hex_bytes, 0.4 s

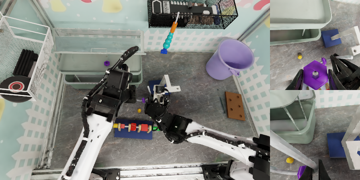R 120 630 242, -19 49 85, 98 15 14, 9. L 13 543 235, 33 78 53, 94 -31 -14, 40. Camera 750, 6 91 40, 100 -7 0

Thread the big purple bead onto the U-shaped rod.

800800800800800800FFF7AE7FE85F800800800FFF
